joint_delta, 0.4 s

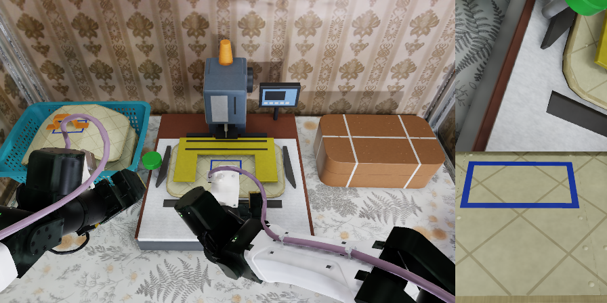R joints 50 116 75 -2 44 30, 401 19 107, 87 -2 -49, 0 -100 4, 92. L joints -15 73 53 -26 2 -41, 351 223 175, 68 -18 -71, 30 -82 49, 78. Camera 8 -4 704, 66 3 -75, 2 -100 -2

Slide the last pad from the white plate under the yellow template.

R545376521347531544501 L500500500500500500501
